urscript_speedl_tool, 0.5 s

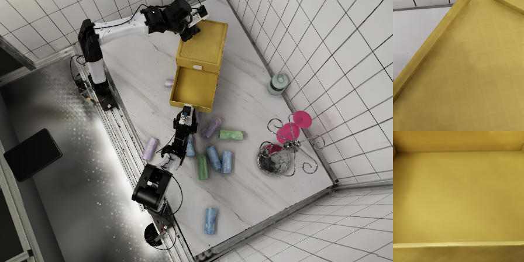R -31 1278 392, 19 34 92, 98 0 -21, 36. L 4 1155 707, 64 73 26, 38 0 -93, 0. Camera 1391, 0 97 23, 100 0 0

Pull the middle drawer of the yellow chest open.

speedl(in_tool([0.000, -0.001, 0.000, 0.00, 0.00, 0.00]), a=5) # right
rq_move(217) # right
speedl(in_tool([0.000, 0.000, 0.000, 0.01, 0.00, 0.01]), a=5) # left
rq_move(255) # left
